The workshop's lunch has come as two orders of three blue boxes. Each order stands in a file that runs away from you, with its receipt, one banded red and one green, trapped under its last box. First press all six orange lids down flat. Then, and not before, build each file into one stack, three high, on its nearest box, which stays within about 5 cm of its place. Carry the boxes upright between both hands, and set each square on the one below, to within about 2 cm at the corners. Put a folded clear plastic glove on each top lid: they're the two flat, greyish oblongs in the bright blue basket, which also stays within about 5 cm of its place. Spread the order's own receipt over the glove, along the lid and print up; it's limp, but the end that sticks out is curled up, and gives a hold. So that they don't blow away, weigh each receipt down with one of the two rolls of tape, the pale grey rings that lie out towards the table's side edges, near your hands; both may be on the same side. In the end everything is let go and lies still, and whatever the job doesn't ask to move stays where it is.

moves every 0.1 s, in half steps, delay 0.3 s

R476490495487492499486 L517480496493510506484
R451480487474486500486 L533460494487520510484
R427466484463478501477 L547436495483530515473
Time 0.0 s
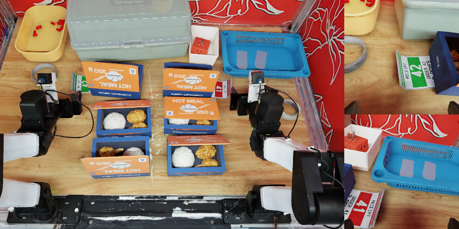C562 R567684381502535594599486503092 L417698372504545589599489501091

R419460483459476501483 L556430494478536517481
R419486470449476499475 L559450482470536516472
R420506458442478501483 L559468471466534517481
R445516459453486499491 L541492471471524512490
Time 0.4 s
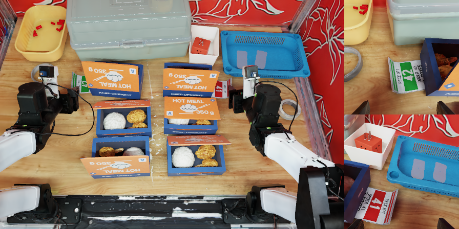C562 R557677381492544590598487515063 L422686374510547588599494492058

R446518457457488500480 L540488475477516508482
R439522452459488501480 L544478481484510507482
R438512461465488501489 L540464490491506505490
R432496475473492502484 L549460502497504503487
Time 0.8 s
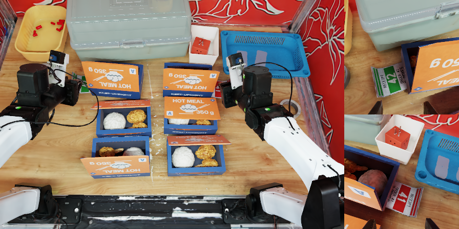C562 R545677377484562577596490528037 L429680373518558579598498479032

R427492488476494501484 L555470507495502502488
R422488495480494501491 L565478510492502503494
R423484510482498502494 L570488519492504503500
R428480523485500500494 L567492522491502505500
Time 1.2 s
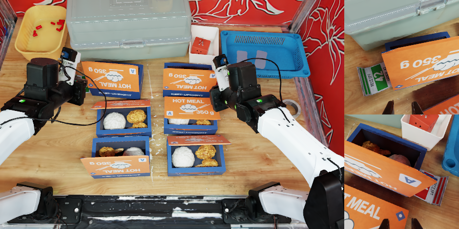C562 R533679372478573565593495537012 L439675372522561576596500472010

R432478531487502501500 L561496524492502503500
R455488549491502501496 L545502544495498502491
R479498565494504500500 L524508563497496501491
R492504564 L513510565
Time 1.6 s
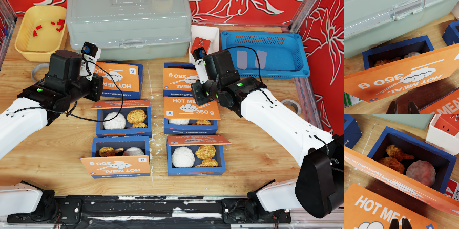C562 R519677375475578557591498542001 L452675375525565572594501466010

R498508570 L508510572
R501510578 L503506581507496498500
R501506574 L501500580510498497500
R500520571 L503514574510498497500
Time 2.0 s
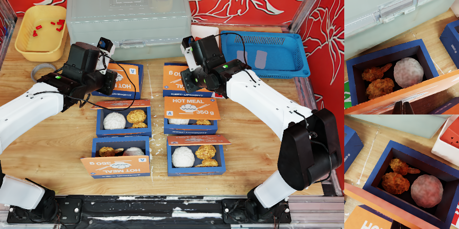C562 R516679385477580555592499540000 L457680382524569568594501466000

R496530569506496502500 L504526571510500497500
R492528564507496503500 L505524562510502497500
R493540555507496505500 L505536553510502497500
R492548548509496506500 L504542545510502495500
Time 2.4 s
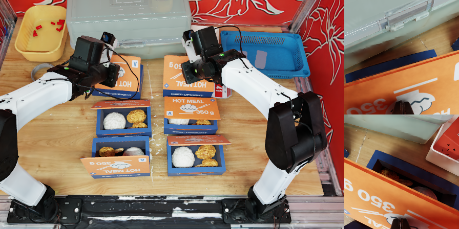C562 R517685394478582553592499539000 L456685391522569569595502468000

R492538542509498506500 L505534536510502495500
R494558532507498503500 L502552529508502497500
R498572523 L500564522
R497562518 L500554517
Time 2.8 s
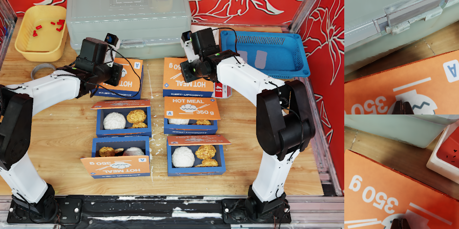C562 R517693401477581554592499540000 L457693397522568570595502468000

R502520505498500499500 L496512500497502503500
R509488488489502496500 L492474482487502506500
R511486455479510494500 L498468450474508511500
R511486429472518493500 L506462425468514515500
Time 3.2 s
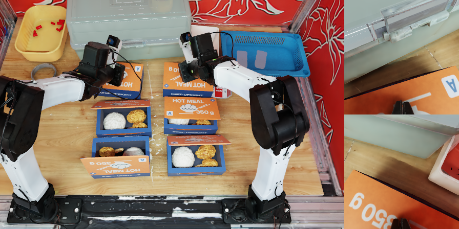C562 R515695405475576559592499540000 L458696401525562575595501468000

R512484425474520494500 L512464425471516514500
R507478417478520496500 L517466419473518515500
R508476413481522495500 L519470413471518514500
R512476410483522495500 L516466410471516514500
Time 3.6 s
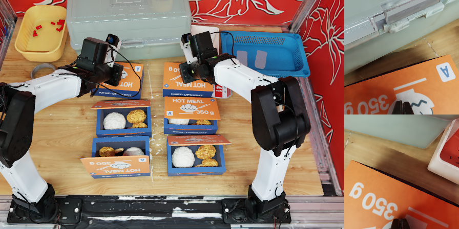C562 R517695399480583552593500536000 L458690394523571566594503465000

R514474411483522495500 L516456410473516515500
R516474412483522495500 L517452408473514513500
R517474414484522496500 L513454408475514514500
R515474407483522493500 L510464405470514516500
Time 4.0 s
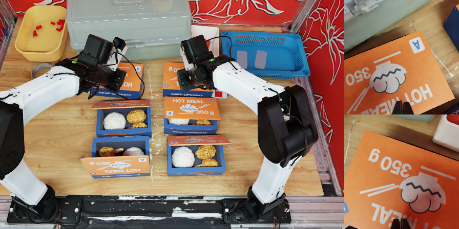C562 R516692387485587546596501529000 L461686383523581554590504457000

R517474401480524492500 L508472404467516519500
R518476410481524493500 L505478412469514518500
R520492416480526492500 L500506412473510515500
R521502420480528492500 L497534411477508515500
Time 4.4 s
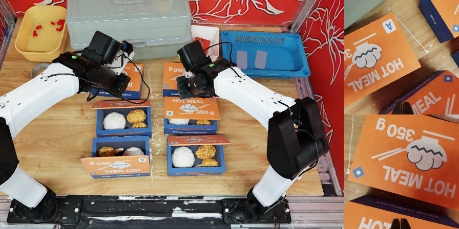C562 R517688375490591541598502521000 L466679371522588542586503449000

R520512426480526492500 L495544414480506512500
R519532441486520492500 L494558429486502507500
R519546458491514494500 L495566447494498504500
R515548472497510497500 L496566462
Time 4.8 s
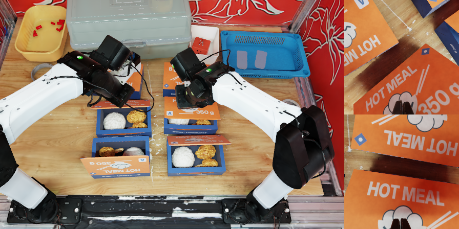C562 R517688364495594533599501511000 L468682359519593530582502442000

R508552486503506499500 L502568477
R500554494506504500500 L507566494505496498500
R496544499508502501500 L507550503506496496500
R496526499 L506504502503496497500
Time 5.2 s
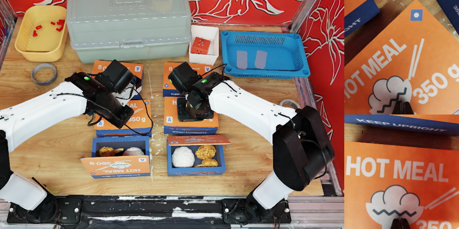C562 R520698358500596527600498506000 L466695350516596525581502441000

R496512499 L504476495
R496506499 L500460489
R498492493 L500438472500504500500
R498478488 L498424456503510497500
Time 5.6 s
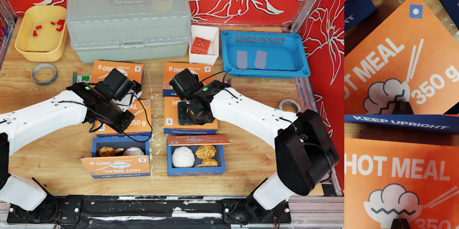C562 R520698358499595531600499506000 L467696350518594529582502442000

R499466487498498499500 L495422442504512495500
R500456478502496501500 L496424434507518494500
R503452471504494501500 L496432429507524494500
R503450465506492500500 L496440428507526494500
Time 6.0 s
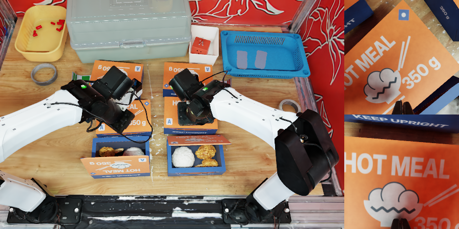C562 R520698357499595530600499506000 L468687346521593530579502439000

R507454460506490500500 L493446424509530495500
R511460457507488498500 L493452420509532495500
R516468459506488496500 L491460424507532494500
R518470460507486494500 L491462424507532494500
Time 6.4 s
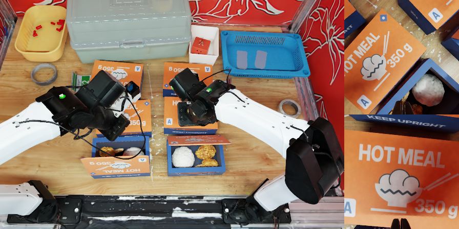C562 R519690353495594534600502510000 L469675337531589534572502431000

R519470462509484493500 L492462422507534494500
R518472466509486493500 L494468427506532496500
R518474464509486495500 L494468422506530496500
R519474462509486495500 L495468421508530497500
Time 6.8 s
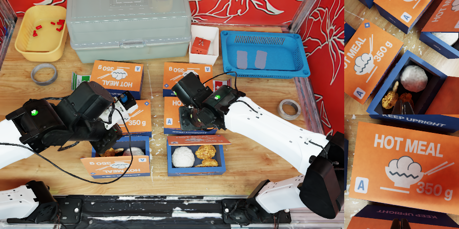C562 R519685348491593537599503516000 L470666326542584535560503420000

R520478461507486492500 L495464421509528495500
R519478452509486493500 L492492428503508499500
R520480443509486493500 L492518434496490505500
R522490455507490494500 L490526460493482506500
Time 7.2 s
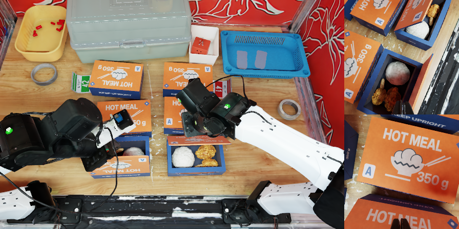C562 R519680343487591540597503524000 L471660313553580529543505410000

R521506457505494493500 L487554490488464515500
R521522457503498493500 L484572513486450518500
R517536451502500494500 L487580533486454518500
R517538457501504496500 L488576551488460515500
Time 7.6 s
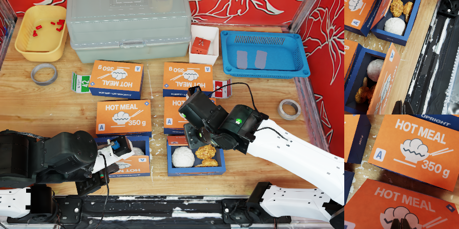C562 R520677335483589543595502532000 L471662303553580527542503409000

R514528475503508497500 L494546554493470506500
R508528484504508500500 L499528562496484500500
R506530485506508502500 L504520566499496497500
R506530485506506502500 L501518567
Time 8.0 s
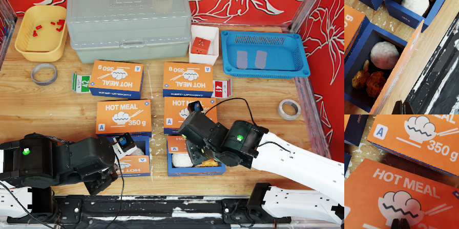C562 R521684327485590541594499535000 L468675309536588532561504421000

R504530489506506502500 L504530562501508498500
R501530492506506502500 L506538561501510498500
R501526496506506502500 L506538556503510499500
R501528496506506502500 L508552544503510497500
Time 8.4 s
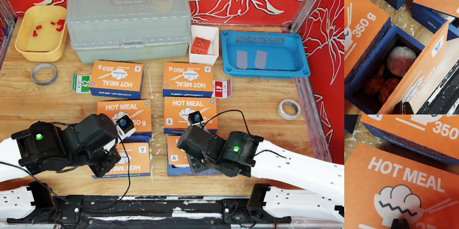C562 R522690323486590541594499534000 L467679319534588533566502425000

R500532500505506504500 L511562537504512495500
R500528500506504502500 L511556528502510494500
R499530502506504502500 L512560524504508495500
R497528501506504502500 L515558521505506493500
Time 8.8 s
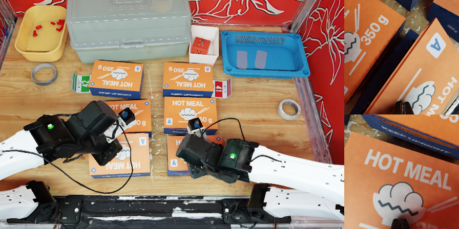C562 R522696322486590542594499533000 L466688327534589532565503424000

R500532500 L512554518504504495500
R506504500501498498514 L510506517502502494500
R513474501499494497506 L503478508
R514472501498486495505 L500474504493496502500
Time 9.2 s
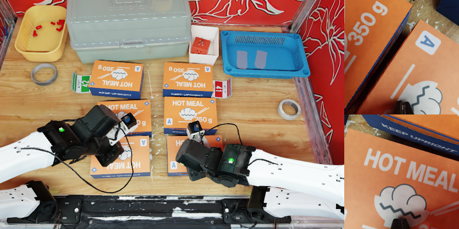C562 R521697322484588545595501533000 L467696330536587533563503423000

R516474504498484495500 L502474505491494501500
R510476506501482498500 L505478509489492500500
R508482507501480498500 L504484506487488499500
R506482507503478499500 L504484506486488499500
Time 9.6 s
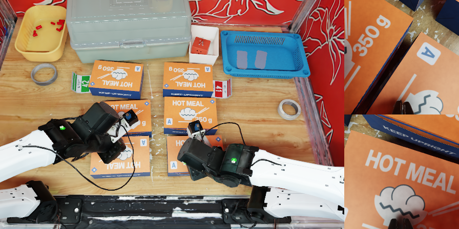C562 R522696323483588544593500536005 L469694332537587533563502423000

R506484507503478499500 L504482506488488497500
R503488503501484498500 L503486503490490498500
R502492501501488498500 L500492500492494499500
R500494500500494500500 L498496499494496500500
